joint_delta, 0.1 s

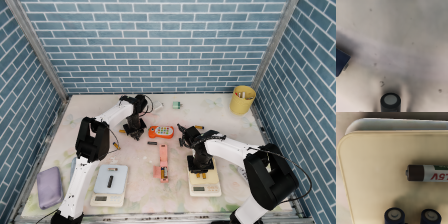R joints 29 91 54 -52 0 27, 227 -177 51, 1 0 -100, 4 -100 0, 13. L joints -24 145 124 -70 0 -51, 442 110 14, -1 0 -100, 45 -89 -1, 23. Camera -143 -31 866, 66 -2 -75, -3 -100 1

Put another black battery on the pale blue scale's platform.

R501508495500501502487 L502499490506500506497
